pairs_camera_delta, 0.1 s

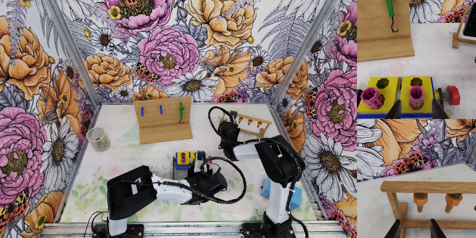R 273 16 992, 30 -55 78, 95 24 -19, 33. L 88 193 844, 0 -49 87, 100 2 1, 34. Camera 880, 0 -65 -76

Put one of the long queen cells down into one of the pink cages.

R: position x=+7 y=+4 z=+10 rotation rx=-1.1 ry=+1.1 rz=+1.3 grip=+1 | L: position x=+0 y=+0 z=+0 grip=-1
